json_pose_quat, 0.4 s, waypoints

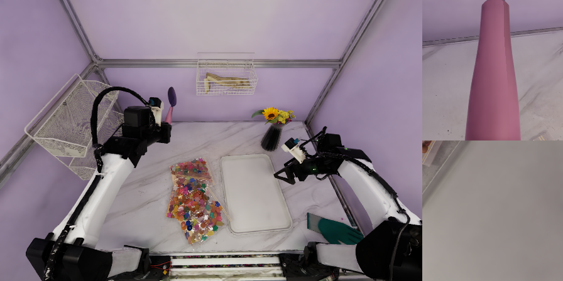R 297 -235 179, 30 61 -74, 65 -70 -31, 91. L 413 221 308, 81 -22 -55, -22 -97 7, 26. Camera -54 58 795, 64 -1 -77, -1 -100 1
{"right": {"position": [0.297, -0.235, 0.179], "rotation": [0.258, -0.885, -0.292, -0.255], "gripper": 0.091}, "left": {"position": [0.413, 0.221, 0.308], "rotation": [0.084, 0.876, -0.078, 0.468], "gripper": 0.026}}

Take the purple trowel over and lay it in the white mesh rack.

{"right": {"position": [0.252, -0.259, 0.156], "rotation": [0.215, -0.892, -0.350, -0.188], "gripper": 0.092}, "left": {"position": [0.410, 0.271, 0.342], "rotation": [0.075, 0.880, -0.052, 0.466], "gripper": 0.000}}
